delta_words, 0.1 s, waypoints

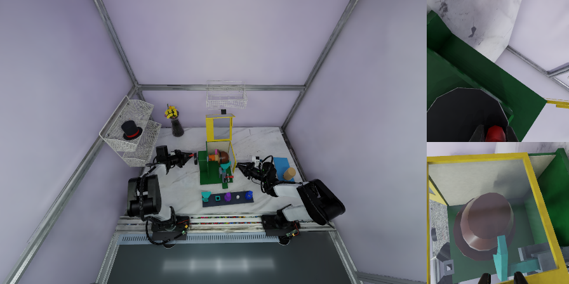R 167 763 423, -78 22 59, 16 97 -16, 16. L -142 744 485, 77 35 53, -5 -80 59, 16. Camera 892, 1 78 62, 100 -1 0

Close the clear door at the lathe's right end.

R left 12 up 2 near 10 tipaway 1 ccw 2 close 6 L left 1 up 9 near 7 tipaway 2 close 15
